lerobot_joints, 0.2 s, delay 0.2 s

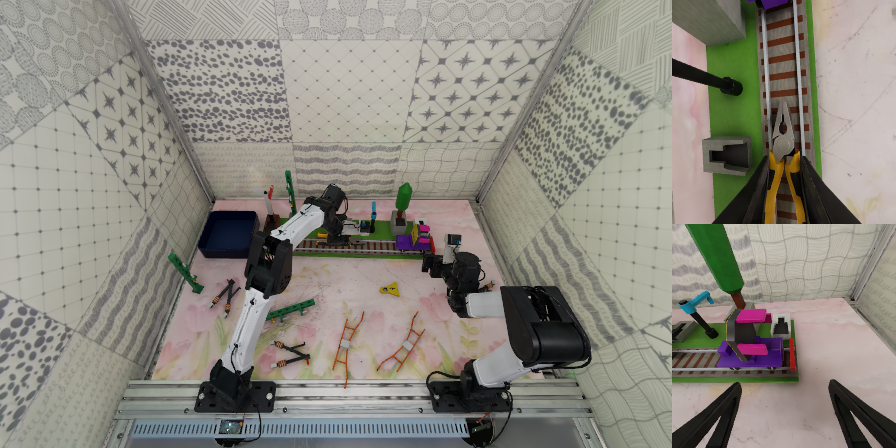R joints 1 89 23 43 -1 2, 394 -297 97, 92 2 -39, 0 -100 -5, 92. L joints -27 142 126 -53 18 68, 480 3 60, 16 -45 -88, -97 9 -22, 33. Camera -135 44 878, 64 0 -76, 0 -100 0
{"right_j1.pos": 0.5, "right_j2.pos": 89.2, "right_j3.pos": 23.4, "right_j4.pos": 43.2, "right_j5.pos": -0.6, "right_j6.pos": 2.2, "right_grip.pos": 100, "left_j1.pos": -27.3, "left_j2.pos": 142.2, "left_j3.pos": 126.1, "left_j4.pos": -52.8, "left_j5.pos": 18.3, "left_j6.pos": 68.1, "left_grip.pos": 35}

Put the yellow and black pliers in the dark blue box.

{"right_j1.pos": 0.5, "right_j2.pos": 89.2, "right_j3.pos": 23.4, "right_j4.pos": 43.2, "right_j5.pos": -0.6, "right_j6.pos": 2.2, "right_grip.pos": 100, "left_j1.pos": -21.9, "left_j2.pos": 122.1, "left_j3.pos": 104.9, "left_j4.pos": -48.2, "left_j5.pos": 15.7, "left_j6.pos": 66.1, "left_grip.pos": 0}
